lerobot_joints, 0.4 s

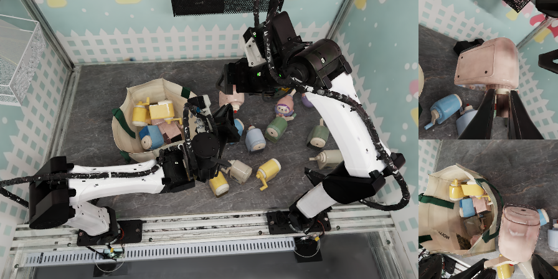R joints 34 89 121 -81 -6 30, 272 -91 372, 46 46 -76, 22 -89 -40, 85. L joints -76 86 60 25 -53 -37, 240 -71 317, 93 -37 -3, -28 -75 60, 10. Camera -158 1 873, 49 -3 -87, -6 -100 0
{"right_j1.pos": 34.5, "right_j2.pos": 88.8, "right_j3.pos": 120.7, "right_j4.pos": -81.2, "right_j5.pos": -5.5, "right_j6.pos": 30.2, "right_grip.pos": 90, "left_j1.pos": -75.9, "left_j2.pos": 86.2, "left_j3.pos": 59.9, "left_j4.pos": 25.4, "left_j5.pos": -52.7, "left_j6.pos": -37.1, "left_grip.pos": 11}

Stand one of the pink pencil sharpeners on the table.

{"right_j1.pos": 38.5, "right_j2.pos": 91.0, "right_j3.pos": 111.3, "right_j4.pos": -74.0, "right_j5.pos": 13.6, "right_j6.pos": 35.7, "right_grip.pos": 90, "left_j1.pos": -75.9, "left_j2.pos": 86.2, "left_j3.pos": 59.9, "left_j4.pos": 25.4, "left_j5.pos": -52.7, "left_j6.pos": -37.0, "left_grip.pos": 0}
